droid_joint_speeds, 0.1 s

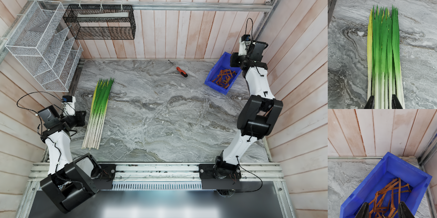R joints -14 106 93 -20 -12 -8, 536 -410 238, 83 0 -55, 0 -100 -1, 32. L joints 35 53 30 -26 33 19, 260 376 129, 76 -12 -64, -2 -99 16, 21. Camera -140 -26 895, 48 -1 -88, 0 -100 1

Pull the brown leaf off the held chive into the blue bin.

[0.00, -0.01, -0.01, 0.00, 0.00, 0.00, 0.66, 0.00, 0.00, 0.00, 0.00, 0.00, 0.00, 0.79]
